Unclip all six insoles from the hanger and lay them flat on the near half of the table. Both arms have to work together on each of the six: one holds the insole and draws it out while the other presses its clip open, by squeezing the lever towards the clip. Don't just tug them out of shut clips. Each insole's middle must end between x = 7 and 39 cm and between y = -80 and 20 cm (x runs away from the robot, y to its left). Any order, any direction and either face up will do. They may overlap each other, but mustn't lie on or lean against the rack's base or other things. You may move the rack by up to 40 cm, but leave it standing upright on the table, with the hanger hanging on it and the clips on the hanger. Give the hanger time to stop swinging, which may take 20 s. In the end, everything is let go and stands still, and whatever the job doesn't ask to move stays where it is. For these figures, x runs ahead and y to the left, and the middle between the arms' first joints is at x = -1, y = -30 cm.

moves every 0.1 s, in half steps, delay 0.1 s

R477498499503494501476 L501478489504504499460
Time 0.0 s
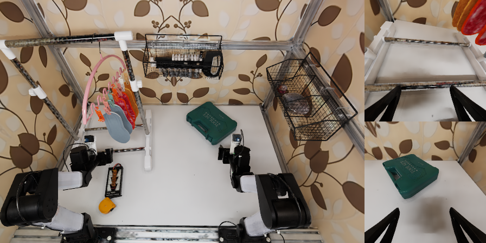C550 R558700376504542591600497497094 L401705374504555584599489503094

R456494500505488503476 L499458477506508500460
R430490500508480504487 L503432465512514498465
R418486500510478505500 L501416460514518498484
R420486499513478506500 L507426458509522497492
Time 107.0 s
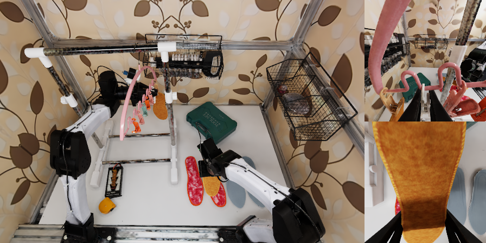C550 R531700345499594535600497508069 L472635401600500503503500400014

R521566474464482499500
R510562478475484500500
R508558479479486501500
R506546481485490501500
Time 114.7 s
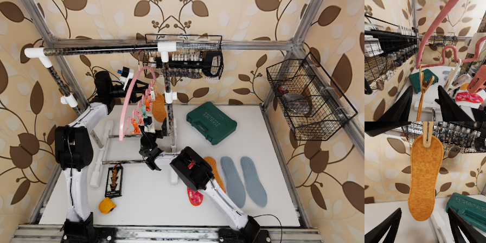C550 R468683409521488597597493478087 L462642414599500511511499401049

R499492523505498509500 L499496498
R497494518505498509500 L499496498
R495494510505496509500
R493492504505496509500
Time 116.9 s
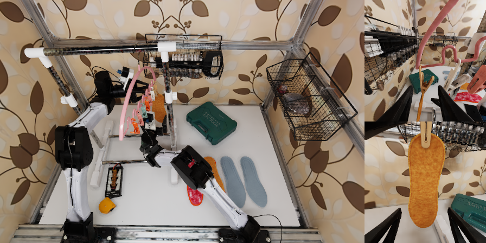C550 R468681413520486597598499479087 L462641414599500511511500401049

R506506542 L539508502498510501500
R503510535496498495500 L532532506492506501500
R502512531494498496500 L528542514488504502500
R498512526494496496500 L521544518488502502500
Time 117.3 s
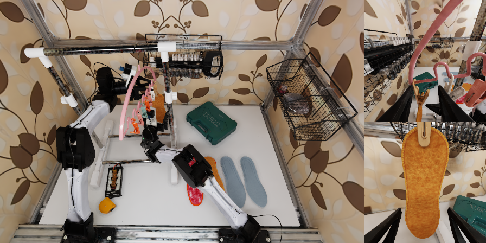C550 R469681418522485596597499478087 L467636412600499506506505400049

R498510526497496497500 L520544521488500502500
R497510522497496497500 L520546521488500502500
R501510523 L522544522488500502500
R501510521 L522544522490500501500
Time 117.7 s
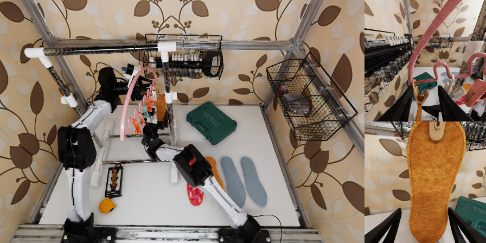C550 R469681421522486597598499478087 L469636411600499505505504400049

R501508521 L521544525490498501500
R500508519 L518542523490498501500
R498508513 L514542523490498501500
R497508509 L510540524490498501500
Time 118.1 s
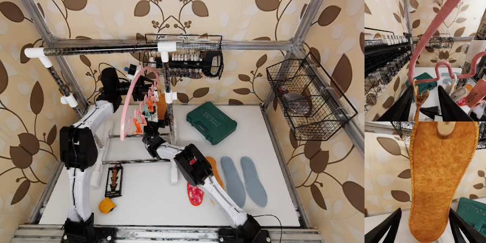C550 R470681424522486597598499478087 L471637411600499505505504400049

R496508506 L509540522490500501500
R497506503 L508540523490500501500
R497506503 L507540521490500501500
R497506503 L508538516490500501500
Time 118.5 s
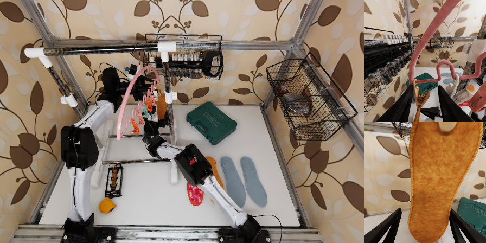C550 R470681424521486597598498478087 L472638412600499505505504400049

R499506503 L505524509492500503500
R499504503 L503506503
L500494500
L497494499
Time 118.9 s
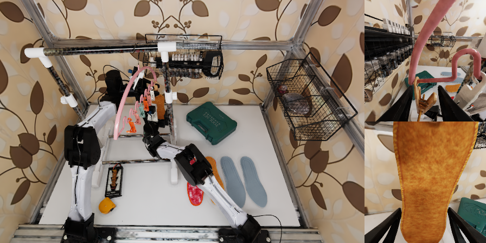C550 R469682425520487597598497479087 L473642414600500505505499400049

hold
hold
hold
hold
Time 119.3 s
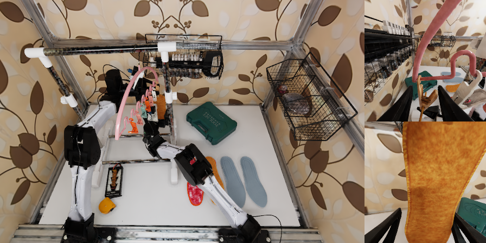C550 R469682425520487597598497479087 L473642414600501505505499400049

hold
hold
hold
hold
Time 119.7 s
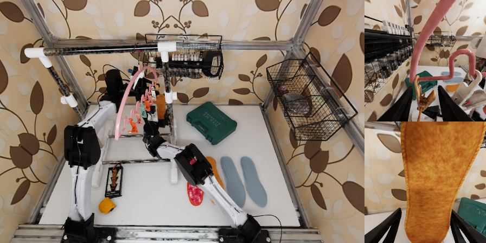C550 R469682425520487597598497479087 L473642414600501505505500400049

R500500500500500500495
R500500500500500500495
R500500500500500500494
R500500500500500500494
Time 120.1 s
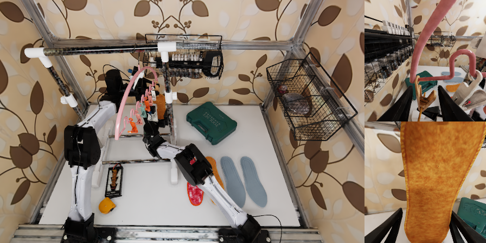C550 R469682425520487597598497479082 L473642414600501505505500400049

R500500500500500500494
R500500500500500500494
R500498500500500500494
R500498500500500500494
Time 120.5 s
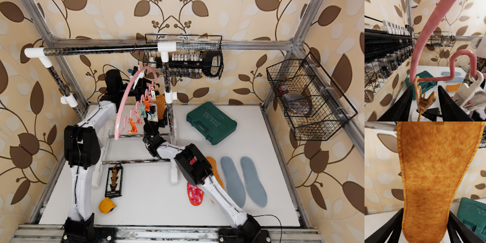C550 R469682425520487597598497479073 L473642414600501505505500400049

R500500500500500500494
R500498500500500500494
R500498500500500500495
R500500500500500500495 L501500504500500500494
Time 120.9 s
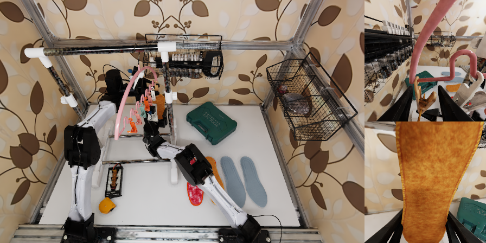C550 R469682425520487597598497479070 L473642414600501505505500400049

R500498500500500500507 L501498510500500500494
L499498511500500500488
L500498513500500500488
L500506513499500498488
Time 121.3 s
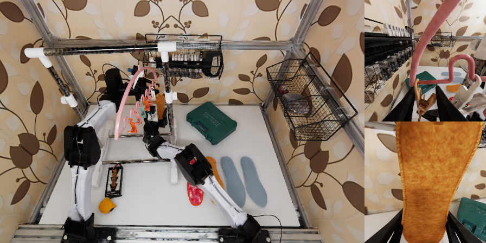C550 R469682425520487597598497479070 L473640414600500505505501400037

L502514512497500499488
L502514512498500501488
L502516512498500501488
L501516510498500501488
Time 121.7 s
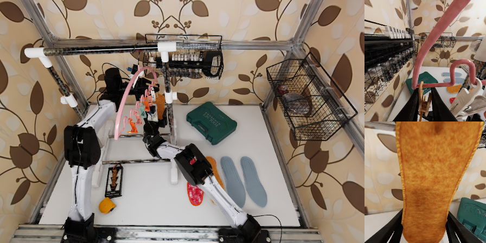C550 R469682425520487597598497479070 L473640415600500506506501400020

L503516508498500501490
L501512504498500501491
L501510504498500501495
L501510502498500501492
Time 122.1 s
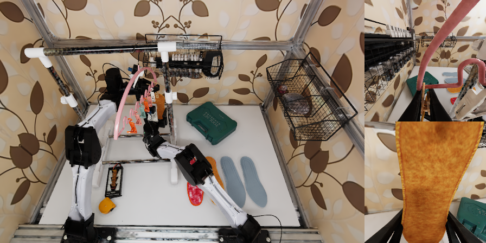C550 R469683425520487597598497480070 L473640416600500506506501400014

L501510502498500501495
L501508502498500501495
L501508502498500501495
L499508503497500499504
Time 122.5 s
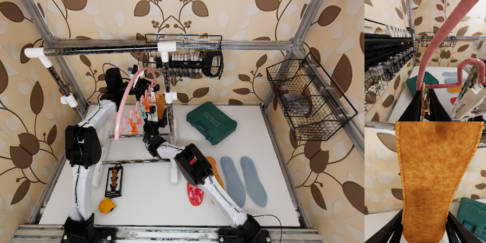C550 R469683425520487597598497480070 L473640415600500505505501400014

L501508502
L501508502
L501508502
L499508503
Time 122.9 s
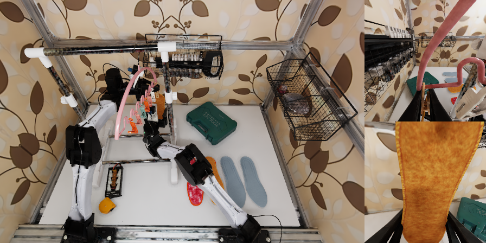C550 R469683425520487597598497479070 L473640416600499505505502400014

L498508501
R501502497 L501500502
R501506497 L501492504
R501508497 L502486506
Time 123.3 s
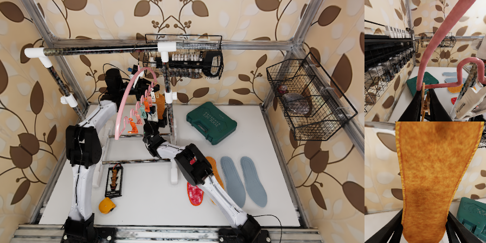C550 R469683425520487597598497479070 L473640415600499505505502400014

R501512496 L501480508
R498516494 L501478510
R496522495 L500478513
R482524489 L500480513
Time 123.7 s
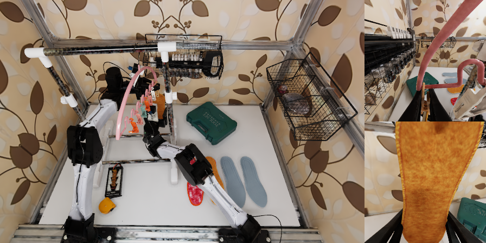C550 R470682425520486597598499479070 L473640417600500504504501400014

R467524483 L501482515
R445508468493500498500 L501482515
R427490452491500497500 L499484515
R427486450489498497500 L498486513
